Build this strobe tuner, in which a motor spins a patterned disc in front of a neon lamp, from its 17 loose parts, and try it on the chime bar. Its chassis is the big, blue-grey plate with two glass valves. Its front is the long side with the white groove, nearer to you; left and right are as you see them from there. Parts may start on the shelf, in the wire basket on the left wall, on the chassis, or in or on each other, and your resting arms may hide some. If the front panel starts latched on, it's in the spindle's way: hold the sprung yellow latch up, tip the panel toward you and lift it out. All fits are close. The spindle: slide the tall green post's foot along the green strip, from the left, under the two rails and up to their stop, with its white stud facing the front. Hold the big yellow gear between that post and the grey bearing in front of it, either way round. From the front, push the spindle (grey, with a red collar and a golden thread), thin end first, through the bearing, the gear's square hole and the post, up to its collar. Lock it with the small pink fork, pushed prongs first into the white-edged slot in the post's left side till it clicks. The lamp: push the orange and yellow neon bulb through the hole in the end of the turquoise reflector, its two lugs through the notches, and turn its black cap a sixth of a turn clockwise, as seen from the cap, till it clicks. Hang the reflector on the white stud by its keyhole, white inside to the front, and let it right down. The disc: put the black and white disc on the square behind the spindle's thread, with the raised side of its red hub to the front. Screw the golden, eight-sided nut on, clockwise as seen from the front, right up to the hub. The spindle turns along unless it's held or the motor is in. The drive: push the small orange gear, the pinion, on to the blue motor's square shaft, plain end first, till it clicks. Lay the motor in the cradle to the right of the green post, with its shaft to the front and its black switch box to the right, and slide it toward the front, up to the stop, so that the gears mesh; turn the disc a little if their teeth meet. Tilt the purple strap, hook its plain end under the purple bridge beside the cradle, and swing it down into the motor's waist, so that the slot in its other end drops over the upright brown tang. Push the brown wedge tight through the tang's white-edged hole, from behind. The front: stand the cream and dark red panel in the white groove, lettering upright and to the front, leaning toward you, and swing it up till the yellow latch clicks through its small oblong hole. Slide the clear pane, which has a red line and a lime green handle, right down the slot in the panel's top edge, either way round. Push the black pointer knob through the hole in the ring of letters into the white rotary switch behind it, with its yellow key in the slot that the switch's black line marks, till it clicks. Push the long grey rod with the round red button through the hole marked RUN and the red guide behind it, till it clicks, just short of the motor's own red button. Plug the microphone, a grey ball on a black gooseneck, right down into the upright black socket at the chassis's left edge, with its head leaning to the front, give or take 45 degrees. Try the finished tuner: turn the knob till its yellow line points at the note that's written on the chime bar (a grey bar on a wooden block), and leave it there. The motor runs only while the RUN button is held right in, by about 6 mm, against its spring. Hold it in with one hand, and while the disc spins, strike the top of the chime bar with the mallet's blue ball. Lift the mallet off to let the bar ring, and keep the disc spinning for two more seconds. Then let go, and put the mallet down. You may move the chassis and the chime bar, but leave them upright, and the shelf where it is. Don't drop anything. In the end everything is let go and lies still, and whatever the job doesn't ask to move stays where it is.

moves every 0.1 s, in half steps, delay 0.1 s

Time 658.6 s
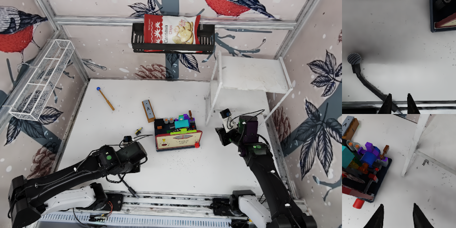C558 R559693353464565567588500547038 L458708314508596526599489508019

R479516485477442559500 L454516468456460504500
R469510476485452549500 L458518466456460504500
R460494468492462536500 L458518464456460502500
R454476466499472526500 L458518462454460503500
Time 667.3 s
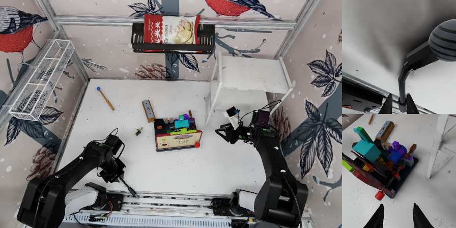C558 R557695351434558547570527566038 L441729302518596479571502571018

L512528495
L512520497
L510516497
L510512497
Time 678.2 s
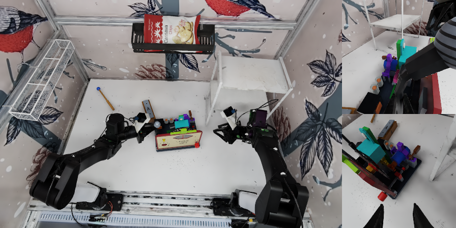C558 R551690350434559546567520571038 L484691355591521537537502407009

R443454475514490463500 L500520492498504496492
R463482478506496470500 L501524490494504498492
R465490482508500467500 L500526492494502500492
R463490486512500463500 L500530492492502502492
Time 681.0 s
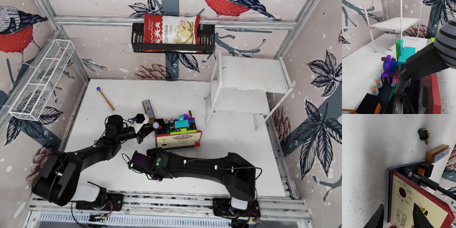C558 R484706326492577563483437576038 L484693354591520535536500407009

R486504509516500493500
R488502509516500493500
R490500509516500493500
R490502507516500493500
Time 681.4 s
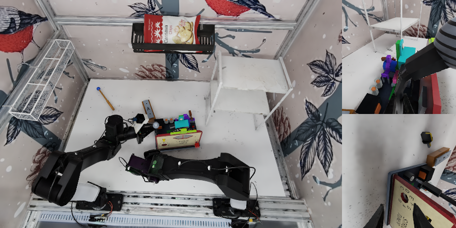C558 R482709326494576565480436574038 L484693354591520535536500407009

R492502506516500493500
R494498508514500495500
R499492510514500495500
R501490510512500497500
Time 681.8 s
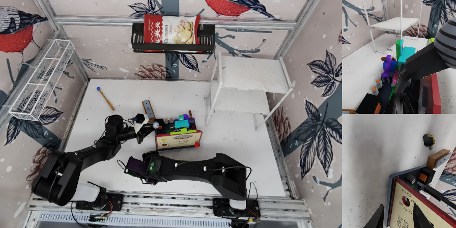C558 R480711326494575566478435573038 L484693354591520535536500407009

R501490510512502495500
R503490510512502495500
R503490510512502495500
R504494506510502495500
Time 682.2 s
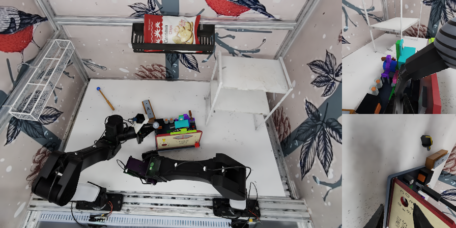C558 R480710327494574567478433571038 L484693354591520535536500407009

R504496504506500498500
hold
hold
hold
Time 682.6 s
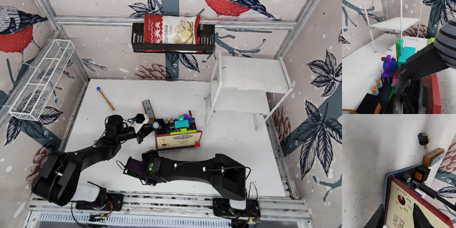C558 R480710327495572569478432569038 L484693354591520535536500407009

hold
hold
L502506500
L504512498
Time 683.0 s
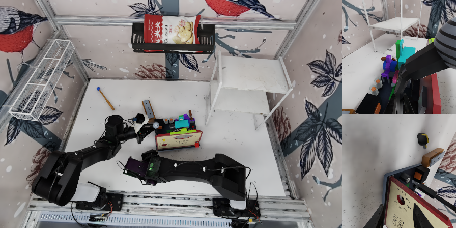C558 R480709327495572570478431569038 L484693354591520535536500407009

L504512498
L504512498502502498492
L504508500
L504504500506500496492
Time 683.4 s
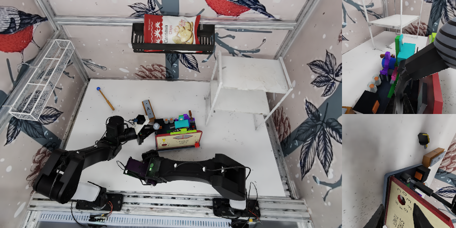C558 R480710327495572570477431569038 L484696354591521535536499407009

L502504496
hold
hold
hold
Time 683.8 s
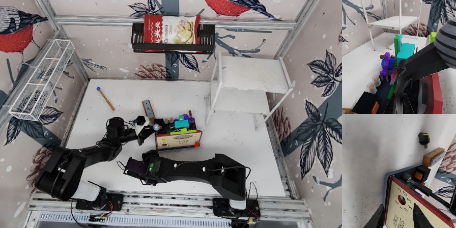C558 R481710327495572570477431569038 L484696353591520535536500407009

hold
L502500502
L502500502502502500492
L500504504
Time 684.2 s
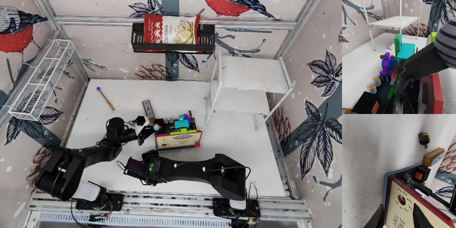C558 R481710327495572570477431569038 L484697354591520535536500407009

L500506504504502500492
L500512502
L502510500
L502510500
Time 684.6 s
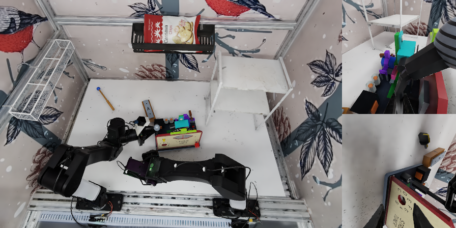C558 R481710327495572569477432569038 L484699354591520535536499407009

L502510500
L502510498
L500508500
L500512500
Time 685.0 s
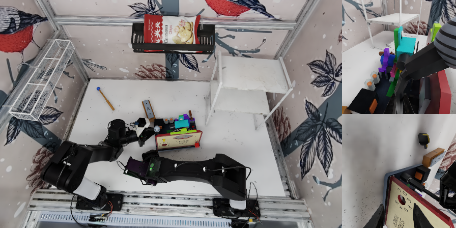C558 R480710327495572569478432569038 L484701354592519535536500407009

L502514502
L500512500502502500492
L500516500
L498516502
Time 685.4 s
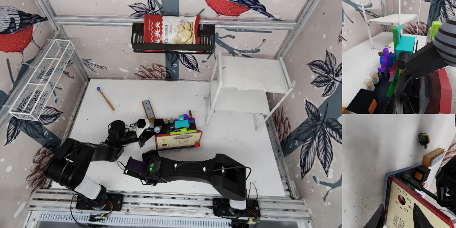C558 R480710327495572569478432569038 L485702354592518534535500406009

L500516502
L498516502
L498516502496498504492
L498510502496498504492
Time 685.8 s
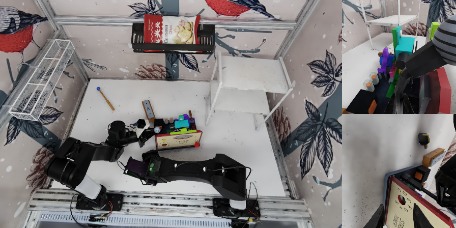C558 R480710327495572569478432569038 L485702353592517534535501406009

L498504502496498504492
L498504502496498504492
L498504502
L498504502
L498504502
L498504502
L498504502
L498504500
L498504500
